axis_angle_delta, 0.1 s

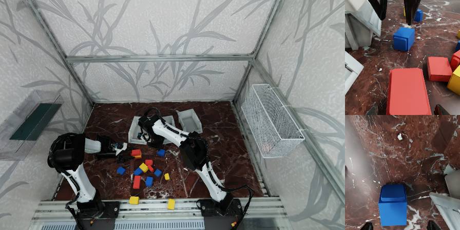R 310 15 74, 1 -4 -100, 94 -33 2, 50. L 284 170 42, 10 -96 -27, -99 -11 0, 50. Camera -109 -68 886, 63 0 -78, -2 -100 -1

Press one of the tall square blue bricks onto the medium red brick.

right position: -1.1 -1.2 -0.9; rotation: -0.88 0.47 0.00 8.6; gripper: 5.0
left position: 0.0 0.0 0.0; gripper: 5.1
